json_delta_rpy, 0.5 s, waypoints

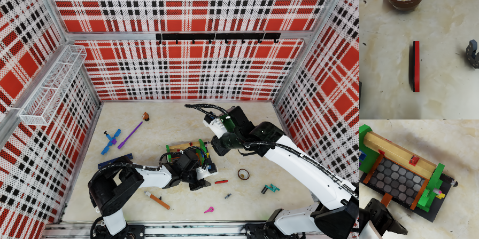R 273 -73 264, 44 37 -82, 64 -76 0, 0. L 206 -64 58, 9 -76 -64, -99 -11 0, 37. Camera -121 64 886, 64 -1 -77, -1 -100 0

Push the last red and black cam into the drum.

{"right": {"position": {"x": 0.2, "y": -0.2, "z": 0.0}}, "left": {"position": {"x": 4.1, "y": -39.7, "z": -45.4}, "rotation": {"roll": 0.2, "pitch": 0.4, "yaw": -0.1}, "grip": 0.40}}
